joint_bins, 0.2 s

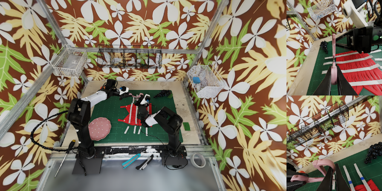R joints 46 109 42 76 51 18, 389 -78 192, 99 -8 7, -4 -90 -44, 9. L joints -17 113 80 -7 65 54, 402 19 187, 1 -96 -29, -96 7 -27, 9. Camera -119 -60 880, 60 -3 -80, -2 -100 2

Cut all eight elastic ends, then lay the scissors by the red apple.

128 127 128 127 128 129 0 128 128 128 129 128 128 0
